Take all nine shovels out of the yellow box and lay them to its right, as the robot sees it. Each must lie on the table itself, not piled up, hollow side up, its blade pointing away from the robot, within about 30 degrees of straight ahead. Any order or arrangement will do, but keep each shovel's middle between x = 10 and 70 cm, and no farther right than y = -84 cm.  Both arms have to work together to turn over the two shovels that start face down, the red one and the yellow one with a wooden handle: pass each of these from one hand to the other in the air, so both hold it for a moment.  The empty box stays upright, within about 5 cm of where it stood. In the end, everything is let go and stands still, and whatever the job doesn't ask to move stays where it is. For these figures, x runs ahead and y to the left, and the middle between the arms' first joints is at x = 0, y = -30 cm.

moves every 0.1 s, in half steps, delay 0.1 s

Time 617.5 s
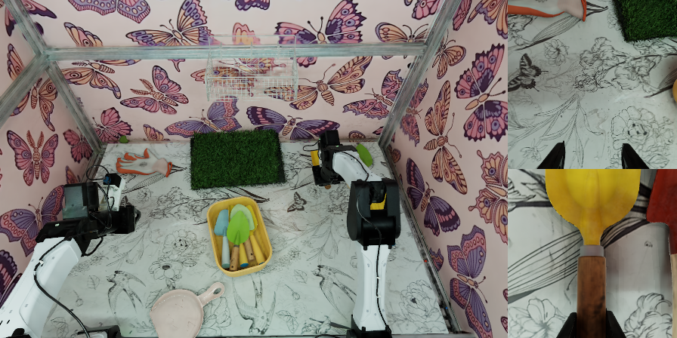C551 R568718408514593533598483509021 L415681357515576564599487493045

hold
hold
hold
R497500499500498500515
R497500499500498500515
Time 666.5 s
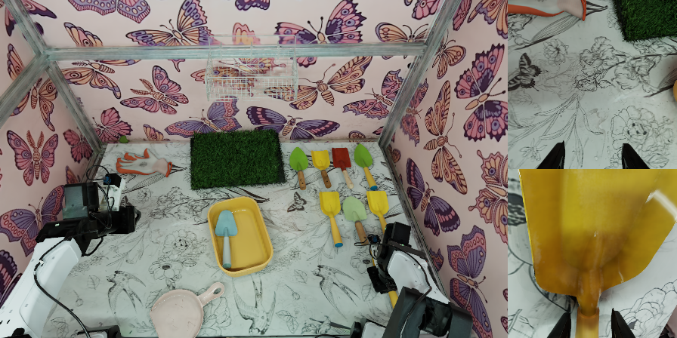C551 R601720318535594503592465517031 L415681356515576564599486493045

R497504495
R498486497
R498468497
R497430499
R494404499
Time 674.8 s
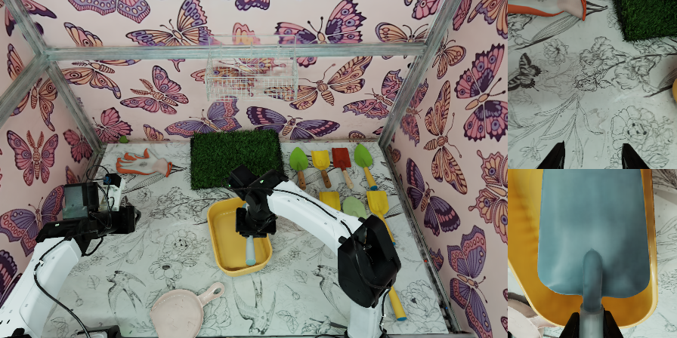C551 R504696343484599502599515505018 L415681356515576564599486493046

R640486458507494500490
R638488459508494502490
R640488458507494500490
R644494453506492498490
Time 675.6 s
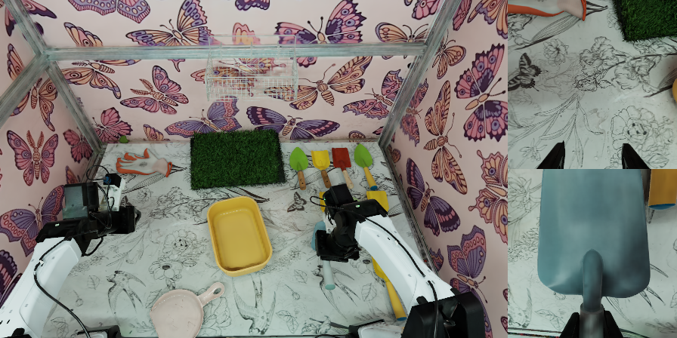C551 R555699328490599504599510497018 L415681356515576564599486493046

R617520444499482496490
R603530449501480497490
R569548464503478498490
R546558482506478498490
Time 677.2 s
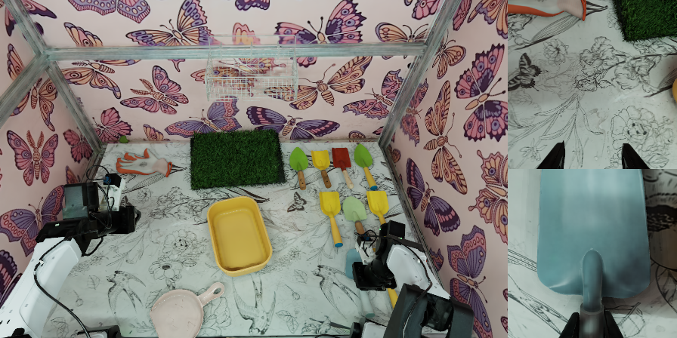C551 R579721318493600503600507504018 L415681356515576564599486493046

hold
hold
R497496499
R497498499
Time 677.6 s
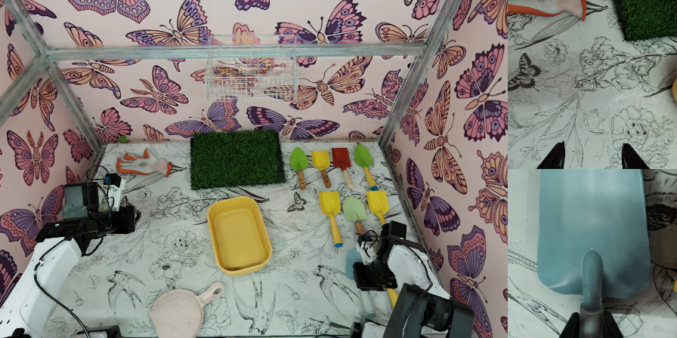C551 R580721318493600503600507504018 L415681356515576564599486493046

R496498501
R497498499
hold
hold
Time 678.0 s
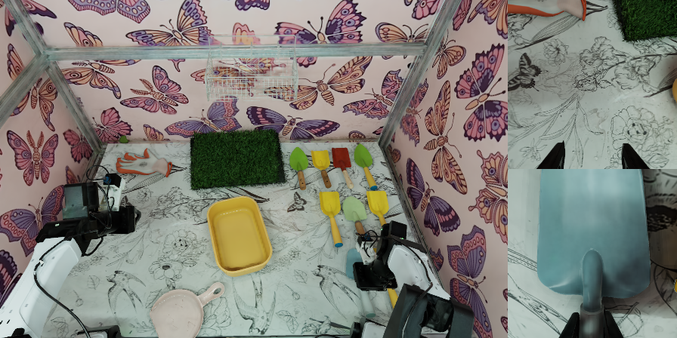C551 R580721318492600503600507504018 L415681356515576564599486493046

hold
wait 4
R500500500500500500522
R500500500500500500522
R500500500500500500518
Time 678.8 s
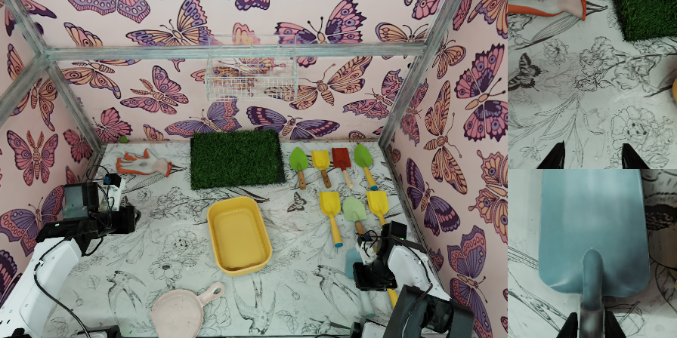C551 R579721318492600503600508504030 L415681356515576564599486493046

hold
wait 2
R500482500
R500464500
R498428504
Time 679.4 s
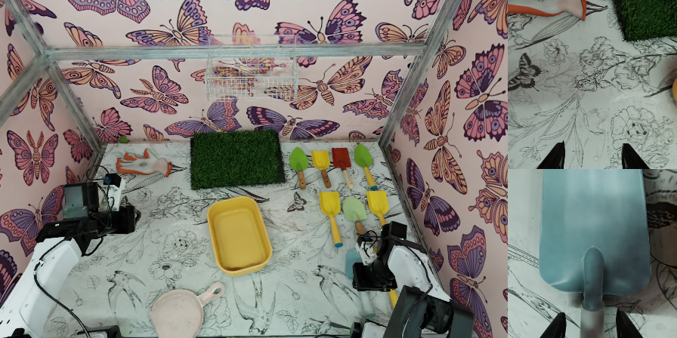C551 R579720317492600503600508504039 L415681356515576564599486493046

R498396511
R471384524506500498500
R441386530507500500500
R402410544514498500500
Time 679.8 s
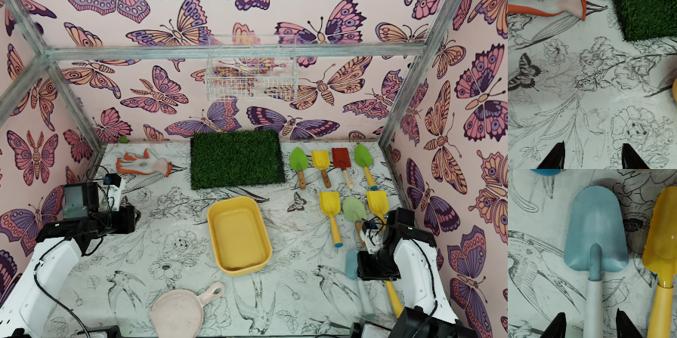C551 R578705322494599508600506506039 L415681356515576564599486493046

R383426559523504499500
R374442574529508497500
R376446592536514496500
R383448606540518495500
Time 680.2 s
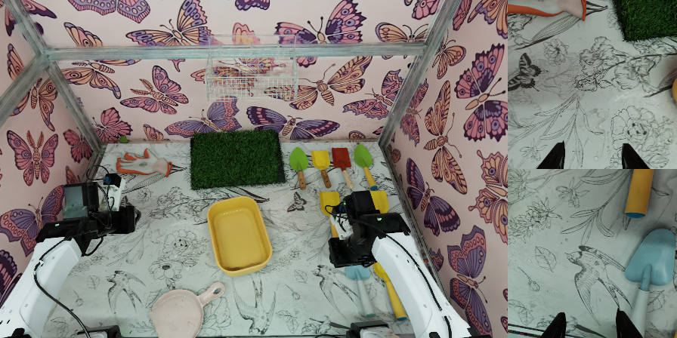C551 R557694328492598516598505518039 L415681356515576564599486493046

R387450616543520496500
R398452611544520497500
R407452605544518497500
R424456591540516500500
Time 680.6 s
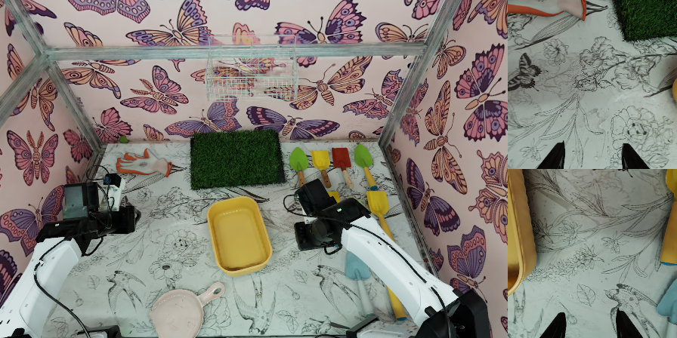C551 R538689340494595530598500518039 L415681356515576564599486493046

R434458582536512500500
R452464568529512500500
R461468557524510501500
R477474544520508501500
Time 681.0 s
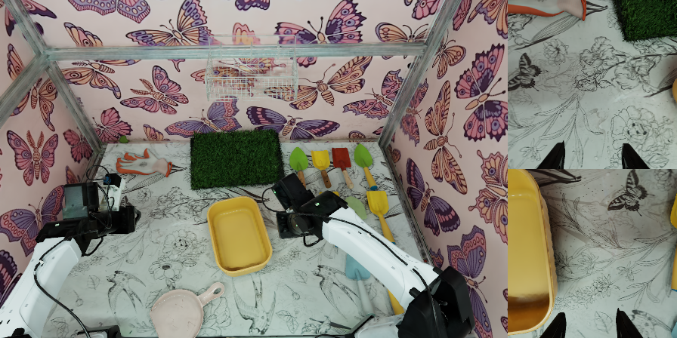C551 R528686348496592540599497516039 L415681356515576564599486493046

R484478534517506501500
R488480529516506502500
R487480528516506502500
R487482528514506503500
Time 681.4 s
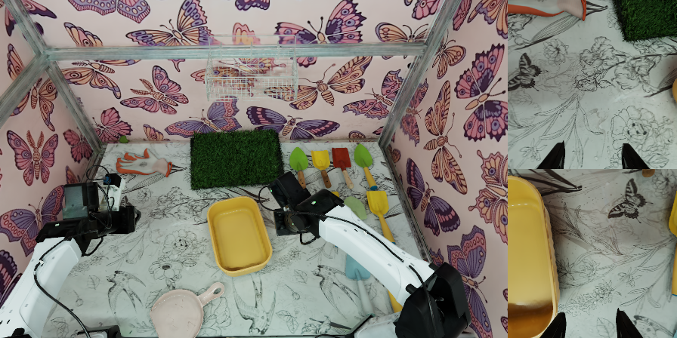C551 R528685350497591542599496515039 L415681356515576564599486493046

R486482526513504501500
R489484524511504502500
R492490517508502502500
R497496507
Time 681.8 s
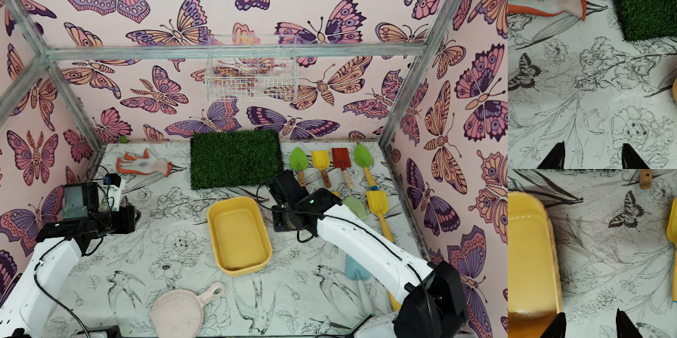C551 R526683353497589546599497513039 L415681356515576564599486493046

hold
hold
hold
hold
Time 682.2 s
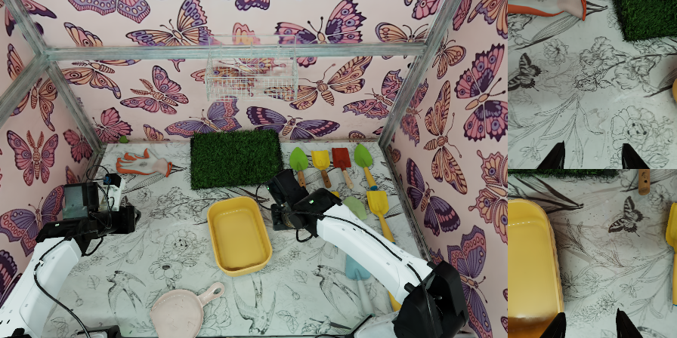C551 R526683354497588548599497513039 L415681356515576564599486493046

hold
hold
hold
hold
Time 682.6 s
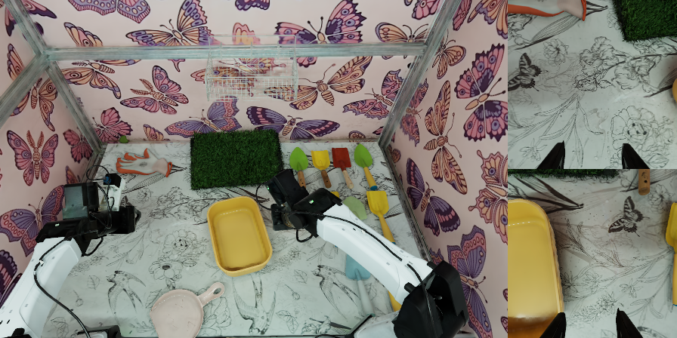C551 R526683354497588548599497513039 L415681356515576564599486493046

hold
hold
hold
hold
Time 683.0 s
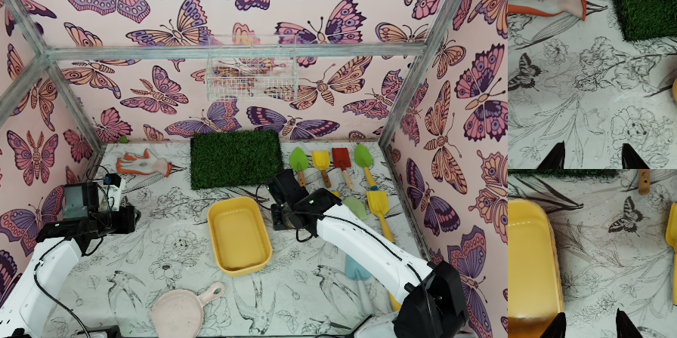C551 R526683354497588548599497513039 L415681356515576564599486493046

hold
hold
hold
hold
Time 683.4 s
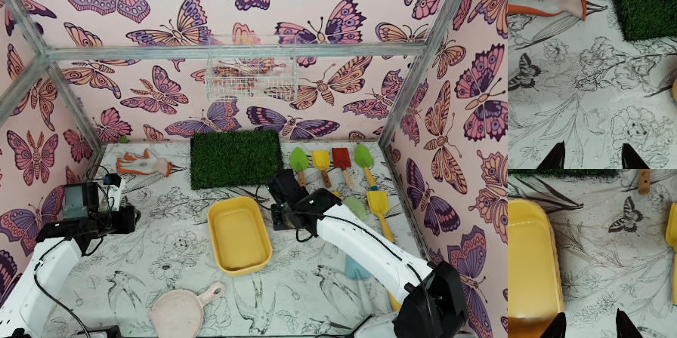C551 R526683354497588548599497513039 L415681356515576564599486493046

done
